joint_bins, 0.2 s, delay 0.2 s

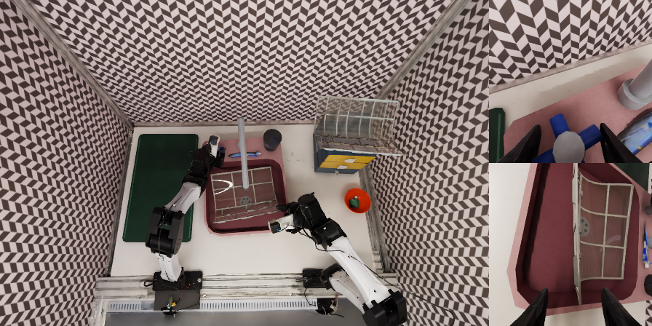R joints 27 67 47 -34 -22 -76, 242 -110 153, 31 58 -75, 86 18 49, 50. L joints -16 117 72 17 5 4, 545 143 111, 82 -31 -47, -36 -93 -1, 57. Camera 89 27 1150, 35 0 -94, -1 -100 0

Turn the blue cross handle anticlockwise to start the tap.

128 128 128 128 128 128 139 120 131 134 122 98 111 116
